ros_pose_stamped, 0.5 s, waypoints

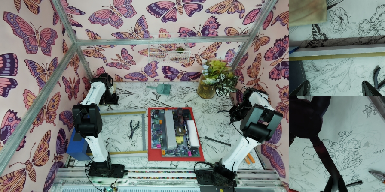R 328 -472 71, -8 8 -99, -70 -71 0, 9. L 380 336 132, 13 1 -99, 5 -100 0, 74. Camera -154 45 885, 63 7 -77, 7 -100 -4
right_pose: {position: {x: 0.3279, y: -0.4716, z: 0.0713}, orientation: {x: -0.924, y: 0.378, z: 0.053, w: 0.024}}
right_gripper: {position: 0.0094}
left_pose: {position: {x: 0.3797, y: 0.3362, z: 0.1320}, orientation: {x: -0.997, y: -0.025, z: -0.066, w: 0.001}}
left_gripper: {position: 0.0739}

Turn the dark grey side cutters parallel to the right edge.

right_pose: {position: {x: 0.3211, y: -0.4954, z: 0.0812}, orientation: {x: -0.986, y: 0.154, z: 0.059, w: -0.002}}
right_gripper: {position: 0.0000}
left_pose: {position: {x: 0.3794, y: 0.3360, z: 0.1322}, orientation: {x: -0.997, y: -0.025, z: -0.066, w: 0.001}}
